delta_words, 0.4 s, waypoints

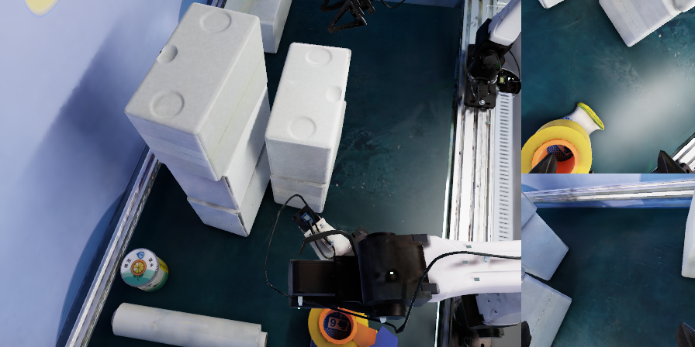R 95 682 725, -82 53 -23, -7 31 95, 96. L 68 680 162, -11 90 42, 77 -19 61, 72. Camera 896, -9 90 43, 100 10 0

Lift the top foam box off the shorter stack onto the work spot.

R right 8 up 106 near 77 tipnear 21 ccw 16 tipright 9 L left 13 up 114 away 79 tipaway 31 ccw 9 tipright 6 open 24
